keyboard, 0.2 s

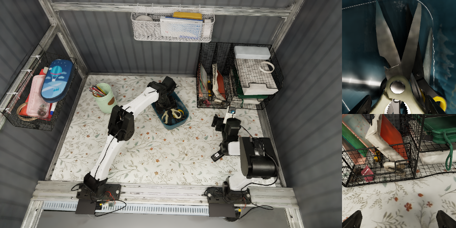R 292 883 532, 11 39 92, 99 6 -15, 90. L -13 928 611, 23 96 15, 93 -26 25, 66. Camera 963, 0 85 53, 100 0 0

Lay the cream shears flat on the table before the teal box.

L> f5 x1
